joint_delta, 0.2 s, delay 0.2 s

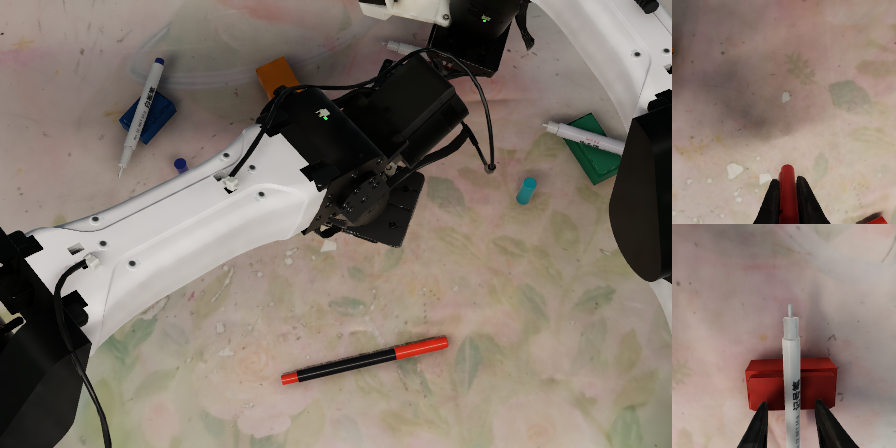R joints 22 142 128 -69 -9 -51, 464 -90 39, 6 21 -98, 95 -30 -1, 33. L joints -49 114 88 -50 -7 -28, 297 -5 64, 24 -9 -97, -35 -94 0, 11. Camera 4 -1 855, 33 3 -94, 0 -100 -3

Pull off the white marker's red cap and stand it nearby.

R497499547458497497501 L500500500500500500489
